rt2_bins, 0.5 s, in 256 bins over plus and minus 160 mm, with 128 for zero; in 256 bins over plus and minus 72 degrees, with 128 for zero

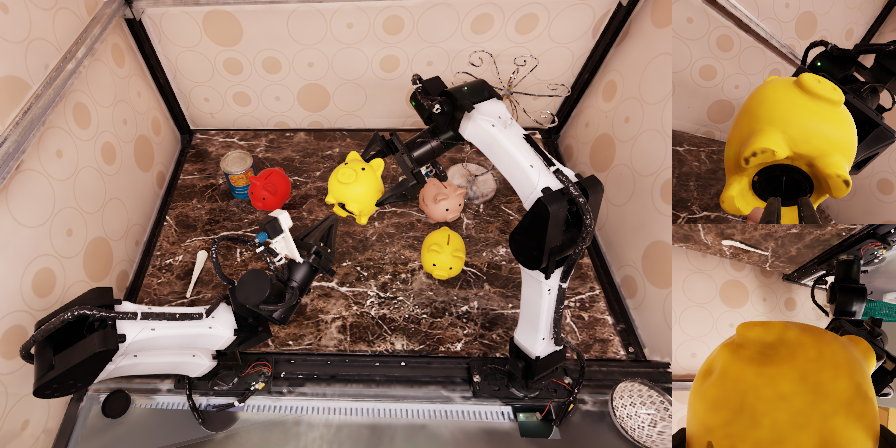R 290 5 288, -33 83 -44, -91 -41 -9, 91. L 208 82 269, 84 -48 24, -53 -65 54, 11. Camera -186 43 841, 56 4 -82, 3 -100 -3

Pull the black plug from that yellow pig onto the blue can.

0 128 128 128 128 128 128 39 128 128 129 128 128 128 228
